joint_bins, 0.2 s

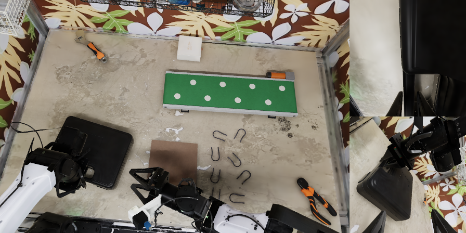R joints 67 98 29 59 -3 -63, 156 104 140, 32 93 -18, 51 -1 86, 62. L joints -9 69 34 -54 -6 -86, 164 297 45, 1 10 -100, 97 -22 -1, 21. Camera 62 -3 875, 37 2 -93, 8 -100 1

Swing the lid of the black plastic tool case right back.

128 128 128 128 128 128 165 128 129 128 128 128 128 43
